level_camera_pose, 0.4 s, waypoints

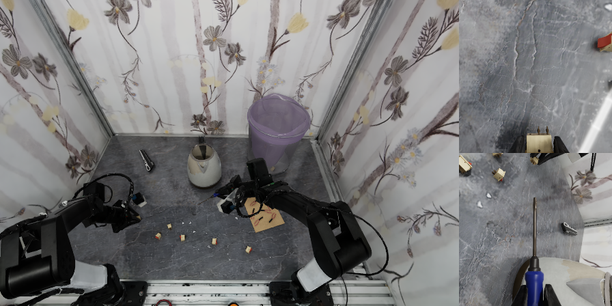R -20 713 417, -86 49 15, -36 -78 50, 14. L -349 817 362, 46 84 28, 51 1 -86, 21. Camera 864, 2 76 65, 100 -2 0
R495678354414549515464422550014 L413704341546584528551501414021

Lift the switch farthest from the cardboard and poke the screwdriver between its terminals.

R495678354414549515464422551000 L415710338550582527549498413000
